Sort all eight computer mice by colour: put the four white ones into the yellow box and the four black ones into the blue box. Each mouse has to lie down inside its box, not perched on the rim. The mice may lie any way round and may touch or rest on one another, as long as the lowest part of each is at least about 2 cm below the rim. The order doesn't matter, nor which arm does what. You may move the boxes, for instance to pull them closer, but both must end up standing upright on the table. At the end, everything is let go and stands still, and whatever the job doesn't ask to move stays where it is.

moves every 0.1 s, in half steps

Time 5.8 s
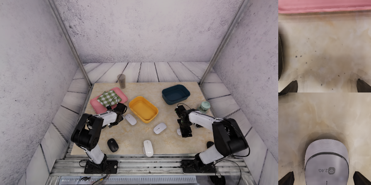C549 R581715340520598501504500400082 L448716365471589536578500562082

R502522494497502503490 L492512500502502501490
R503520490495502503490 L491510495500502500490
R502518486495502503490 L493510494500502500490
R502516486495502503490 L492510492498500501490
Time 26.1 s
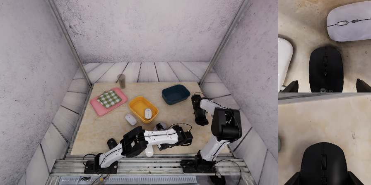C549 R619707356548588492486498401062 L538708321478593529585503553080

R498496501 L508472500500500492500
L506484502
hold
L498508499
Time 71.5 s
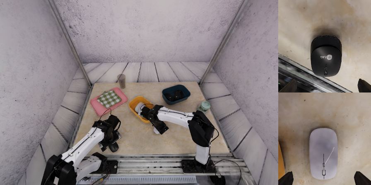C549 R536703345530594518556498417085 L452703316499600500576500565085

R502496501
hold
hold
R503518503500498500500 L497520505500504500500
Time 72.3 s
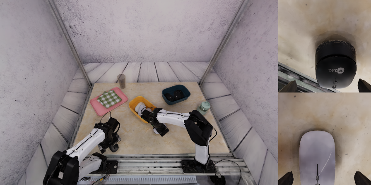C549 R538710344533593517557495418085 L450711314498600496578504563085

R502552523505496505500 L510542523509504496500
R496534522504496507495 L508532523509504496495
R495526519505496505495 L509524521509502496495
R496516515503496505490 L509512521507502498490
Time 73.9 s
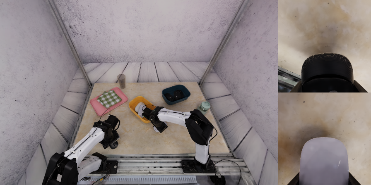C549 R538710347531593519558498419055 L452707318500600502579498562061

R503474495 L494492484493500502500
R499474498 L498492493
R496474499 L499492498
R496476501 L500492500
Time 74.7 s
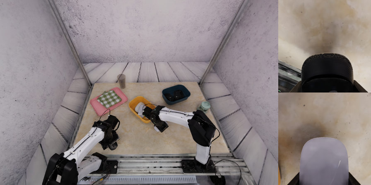C549 R539707347530593520558498419055 L451706317499600500579500562061

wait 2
R497490503 L515500506
R495476505499496502500 L527500514500502500500
R490454514499492502500 L551502524500504500500
R487438519497486503500 L570506533
R481438532495476503500 L582506541502502499500
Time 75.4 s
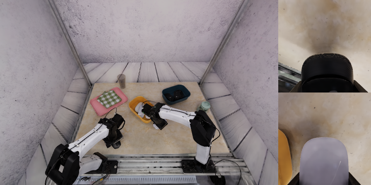C549 R536699350527594522561501421055 L458705319498600498582503557061

R479446540491468504500 L585506546
R475468547487460503500 L585506546505498497500
R470490552483454502500 L586506544505498497500
R463512554481450501500 L586508542504500499500
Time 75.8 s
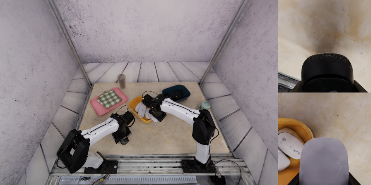C549 R532689358519595526572505430055 L470705325499600499583502555061

R458526555480446499500 L587508540
R456528556479446501500 L585508539502500499500
R453524560479444501500 L583510539
R458524555481450501500 L574510534502500501500
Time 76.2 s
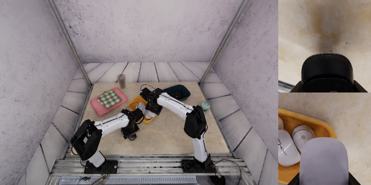C549 R526689368512596524586502449055 L483705332499600500585501553061

R463526546481454501500 L565510528
R473536530484462500500 L549518517500500500500
R478542521484470500500 L536524512
R485558508486480498500 L520540503
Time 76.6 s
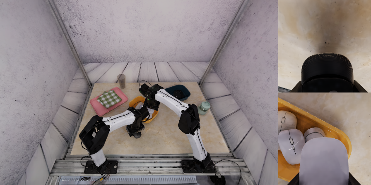C549 R521690375507598520594500467055 L492706336500600500585500552061

R488570505490488499500 L514550502
R491582502492492500500 L510544501
R493592504494496500500 L505538495
R490586508 L502542492
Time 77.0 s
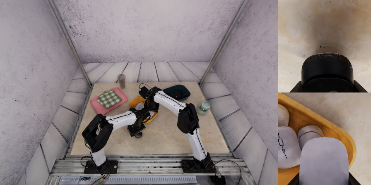C549 R522697374509598517595497470055 L494710337501600501585499552061

R486578513 L500550492
R486564513 L499552489
R487554511 L499546489
R489548510497498503514 L500534492499500504520
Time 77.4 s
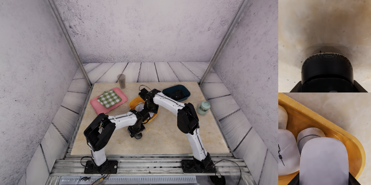C549 R521701375507598519595499470057 L494714337500600501585499552064

R493548504495498503511 L500528492499500502520
R495544503496498501507 L499522489497500503513
R496542501494498500500 L495520488
R496524501 L495506486497500505500
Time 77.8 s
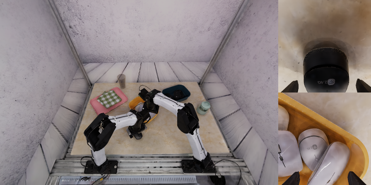C549 R521702375507598519596499471066 L494714337501600502585498552080

R496510501 L495492486497500505500
R492484498 L493464488
R491462495496496501500 L492438492499500502500
R481470472500484500500 L474430497511504497500
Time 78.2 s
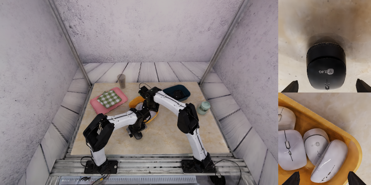C549 R520697376506598520596500471066 L494710337500600501585500552080

R473488445503474497500 L451434499521508491500
R464504426505464495500 L427456503529514491506
R452502425513458497500 L408480511535516495506
R446502438520458503500 L409492521542518499500
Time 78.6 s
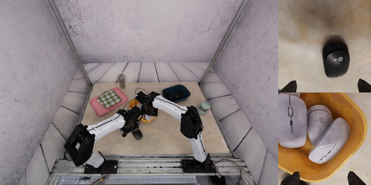C549 R516695363506598521599496488066 L483699336509599514587486547085

R449504445521458506500 L418492530548520500500
R448506449521460506500 L424488536551520503500
R445506450523460508500 L425486540550518507500
R443506450523460508500 L423486541546518512500
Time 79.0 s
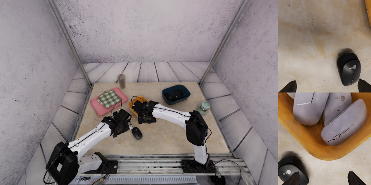C549 R511696351501596529599496509066 L470697338511594534590476537085

R446506448522460510500 L421486541543518518500
R448506455520464510500 L419484538537518524500
R452508462518468511500 L420484535532520527500
R456512472516474510500 L420486535525520530500
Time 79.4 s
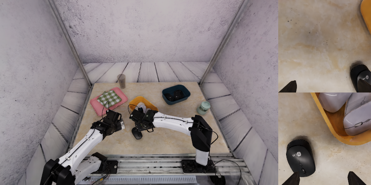C549 R505697341493594535596497527066 L457693342506588548593478529085

R461514475514476510500 L419488530518520532500
R464516478512480509500 L420488528508522531500
R468514481512482509500 L422488527502524530500
R468514481512482509500 L424482527495528526500
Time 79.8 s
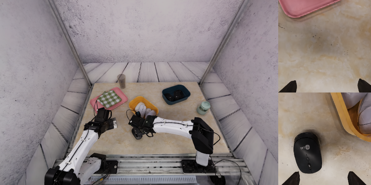C549 R502699336489592537593497537066 L442692345496587549597491524085

R470514482510484511500 L428478528490530520500
R474508489508488510500 L457486522492528514500
R473508491508490510500 L465492515489528510500
R475508491508490510500 L470496513488526505500
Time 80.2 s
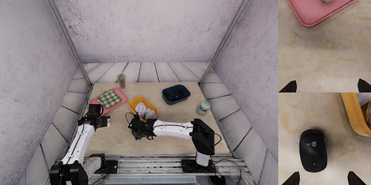C549 R500700334485591538591497542066 L433689347494589545599499517085

R476510487508488508500 L464492517487522503500
R480508490506490508500 L476494514493516502500
R479506492506492508520 L484496512494518500500
R481504495506494508520 L487498509492516498500
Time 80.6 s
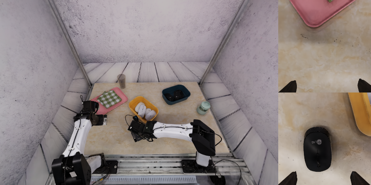C549 R499702332483590539589497546080 L427688348495592539600501510085

R483506493504494507512 L482498514492512498500
R485506494504494507500 L486498515495512497500
R485506496504494507500 L489500511497510497500
R485506494504494507500 L489500510497510497500
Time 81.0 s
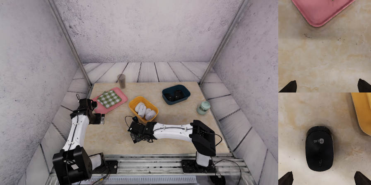C549 R498702331482590540588497547085 L424687349497594535600501506085

R483506493504494507500 L489498511497510497500
R485506494504494507500 L490500514497508497500
R486504496505496505500 L494502513499506498500
R488504499505496505500 L499504510
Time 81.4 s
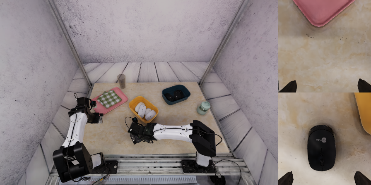C549 R498703330481590540587497548085 L422686349498594533600501504085

R487502501502496507500 L502504509
R487502501502498507500 L503502511
R488502499502498507500 L503502511
R490502499 L503502513
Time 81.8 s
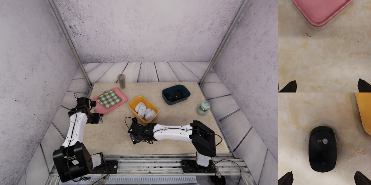C549 R497703330480589540587498549085 L422686349499595532600500503085

R492502500 L501502513
R494500500 L501500513
L499498510
L498496508
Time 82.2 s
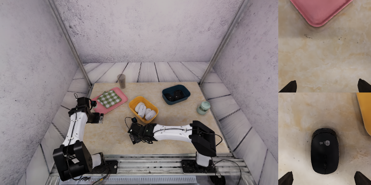C549 R496703331477588541587499549085 L422687350500595533600499503085

L498498506
hold
hold
hold
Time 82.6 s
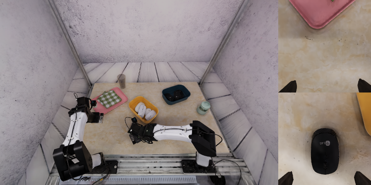C549 R496703331477588541587499549085 L422687351500594534600499503085

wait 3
R499506504
R495512511
R490526522
R485542531
R480566534
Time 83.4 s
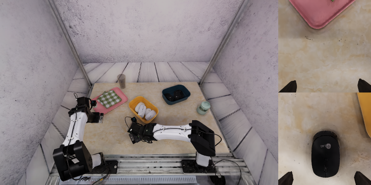C549 R495703332476588541586500550085 L422687351500594534600499503085

R480586534
R483582526
R486570521
R489552518498498499495
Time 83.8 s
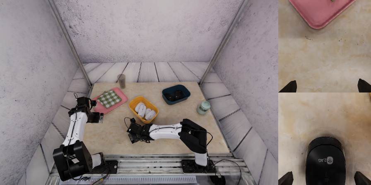C549 R493714335477588541586499550085 L422687351500594534600499503085

R490542516498500499495
R494536513498500499490
R499532510499500498490
R500528508499500498490
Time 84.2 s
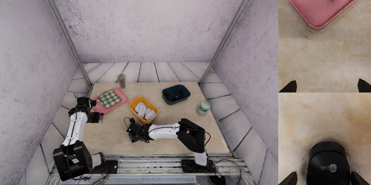C549 R492715336475588541586500551072 L422687351500594534600499503085

R504528507497502497490
R505528505497502497490
R505530505497502495490
R505512503497502495490
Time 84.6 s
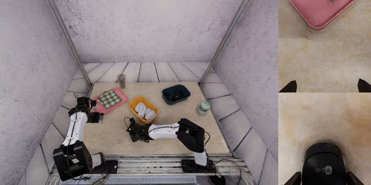C549 R492715337475587542586500551062 L422687351500594534600499503085

R506492502497502495490
R506462502497502495495
R506432502497502495495
R502434501499500498495
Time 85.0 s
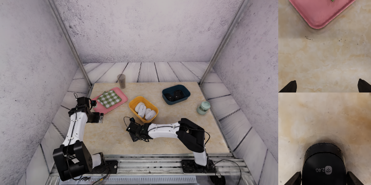C549 R493714337479589540586498551061 L422687351500594534600499503085

R497442503499500502505
R498452501
R495454503502500507500
R490452506504502509500
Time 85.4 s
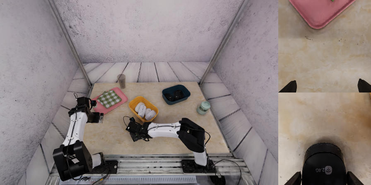C549 R494713336481590538586496551061 L422687351500594534600499503085

R488452507506502510500
R487456509506502510500
R490470508504502507500
R497488503
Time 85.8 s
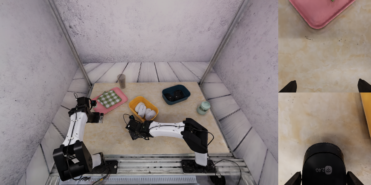C549 R492707337477589540586500551061 L422687351500594534600499503085

hold
R504506501
R502504501
R502504501
R502504501
R502504501
R502504501
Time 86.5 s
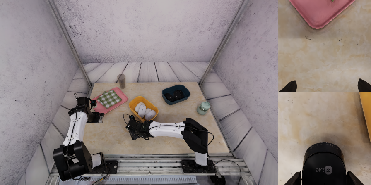C549 R492707337477589540586499551061 L422687351500594534600499503085

hold
R500504500
R500504500
R507492506
R511480513
R522458525500498500500
R530436535
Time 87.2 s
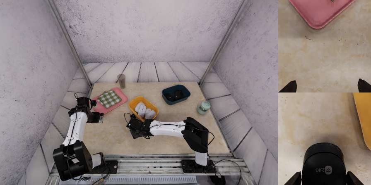C549 R495706339480589541587498549062 L422687351500594534600499503085

R533422546499494502500
R534420551499490504500
R542446553499488502500
R551472551498486499500
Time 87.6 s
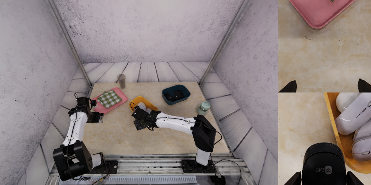C549 R502695350478588543588499547062 L422687351500594534600499503085

R552490551496484499500
R553498549496484499500
R551500549496484499500
R547498550498482501500
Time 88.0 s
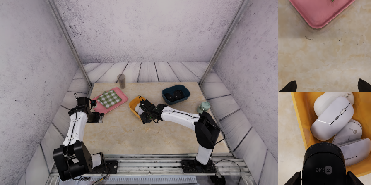C549 R512695361480589541588498547062 L422687351500594534600499503085

R542494553499482504500
R541494555499482504500
R541494556501482504500
R536492557501482504500
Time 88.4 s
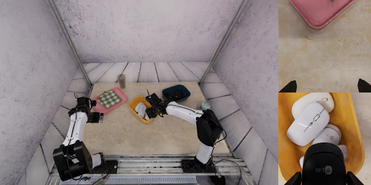C549 R523695371480589540587498548062 L422687351500594534600499503085

R533492561500482506500
R532492567500482506500
R532500567499482504500
R535512563498482501500
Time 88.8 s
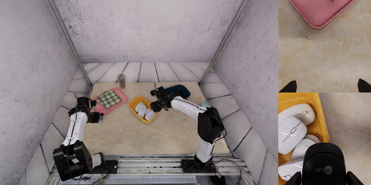C549 R531692382478588542587499549062 L422687351500594534600499503085

R536516557496480501500
R536514557495480503500
R538512560495482503500
R536512559495482503500
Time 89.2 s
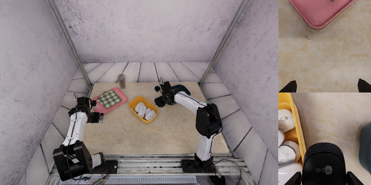C549 R539693392477588541586498551062 L422687351500594534600499503085

R536512557495482503500
R537514555493482502500
R537516555493482504500
R539516556493482504500
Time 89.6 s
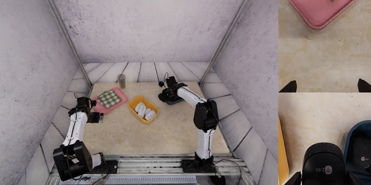C549 R550692405477588541585498553062 L422687351500594534600499503085

R537518554493482504500
R538520552493482504500
R536520551493482504500
R536520551493482504500
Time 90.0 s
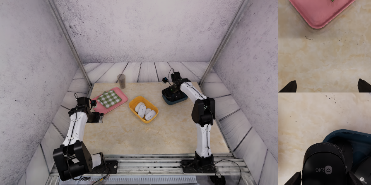C549 R559691416476588541584497554062 L422687351500594534600499503085

R532522544492484506500
R526524534490484506500
R513532520490484506500
R505540512490484506500
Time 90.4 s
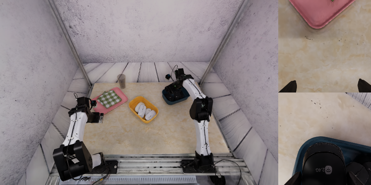C549 R566691425476587542583497555062 L422687351500594534600499503085

R494556498488486505500
R488566493490488508500
R485572494492490508500
R485576494494490509500
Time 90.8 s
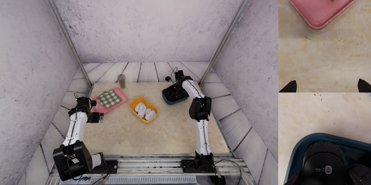C549 R567699424475589537582499557062 L422687351500594534600499503085

R485568500498490508500
R484560504500490508500
R486546505502490507500
R486538505502492509500
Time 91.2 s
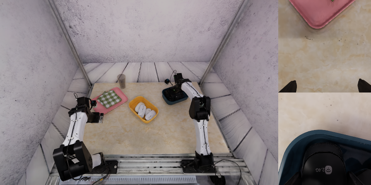C549 R566704424475590537582499557062 L422687351500594534600499503085

R485534502500492508514
R487526501500492508511
R485520500498492508507
R486518496496492507500
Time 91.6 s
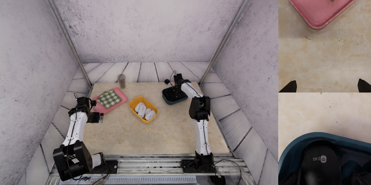C549 R566706425475589539582498558073 L422687351500594534600499503085

R488506493496492507500
R488494493496492507500
R488468493496492507500
R488444493496492507500
